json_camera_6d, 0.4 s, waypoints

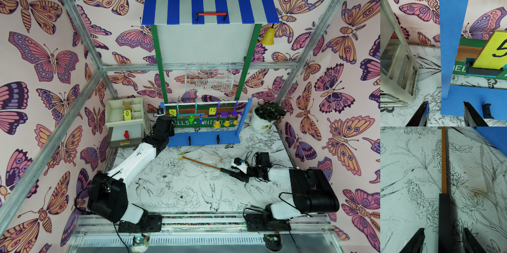R 242 257 901, -75 15 64, 35 -73 59, 42. L -140 -7 858, -11 -35 93, 99 -13 6, 38. Camera 903, -1 -63 -78
{"right": {"position": [0.242, 0.257, 0.901], "rotation": [-0.555, -0.669, -0.494, 0.351, -0.727, 0.590], "gripper": 0.042}, "left": {"position": [-0.140, -0.007, 0.858], "rotation": [-0.096, -0.928, -0.361, 0.990, -0.127, 0.064], "gripper": 0.038}}

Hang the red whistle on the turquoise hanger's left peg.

{"right": {"position": [0.242, 0.257, 0.900], "rotation": [-0.553, -0.670, -0.495, 0.350, -0.727, 0.591], "gripper": 0.042}, "left": {"position": [-0.298, 0.018, 0.817], "rotation": [-0.205, -0.957, 0.204, 0.975, -0.181, 0.131], "gripper": 0.039}}
